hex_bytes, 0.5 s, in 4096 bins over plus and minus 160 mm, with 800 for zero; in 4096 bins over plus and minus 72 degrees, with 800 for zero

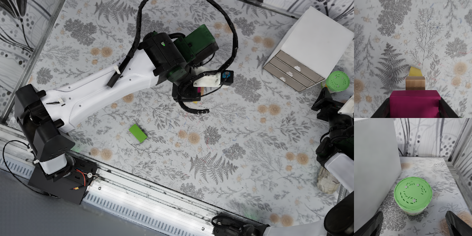R 503 708 181, 29 37 88, 95 0 -31, 86. L 48 636 185, 34 94 -3, -8 0 -100, 60. Camera 768, 0 99 15, 100 0 0

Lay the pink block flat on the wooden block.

7F47FE8008047F88021057FB801812800800800814
